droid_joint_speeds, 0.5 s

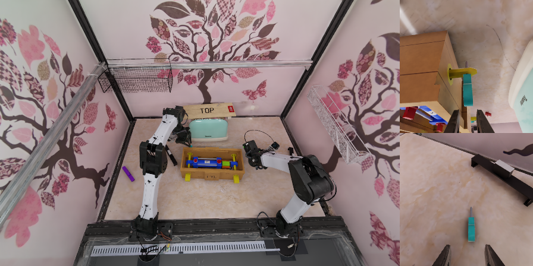R joints 19 98 50 -23 53 68, 348 -330 72, 44 -69 -57, -85 -52 -2, 35. L joints -14 134 129 -83 22 -94, 428 129 119, -7 -37 -92, 98 -19 1, 17. Camera -128 71 888, 64 -1 -77, -2 -100 -1

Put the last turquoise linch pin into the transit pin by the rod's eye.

[0.00, 0.00, 0.01, -0.03, 0.00, 0.02, 0.61, 0.00, 0.00, 0.00, 0.00, 0.00, 0.00, 0.82]
